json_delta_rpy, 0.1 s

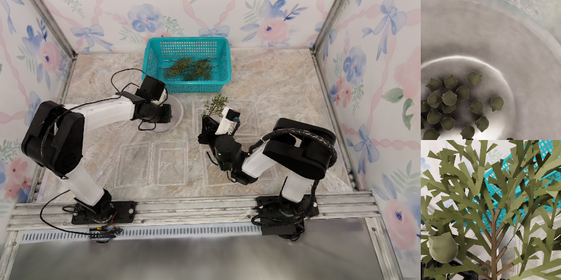R 278 -43 136, 94 33 -9, 21 -75 -63, 7. L 349 117 53, 42 -20 -89, -15 -98 15, 24. Camera -169 -39 838, 46 -2 -89, -4 -100 0

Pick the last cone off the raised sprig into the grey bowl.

{"right": {"grip": 0.00}, "left": {"position": {"x": -3.1, "y": 0.3, "z": 22.3}, "rotation": {"roll": -2.3, "pitch": 0.7, "yaw": 2.0}}}
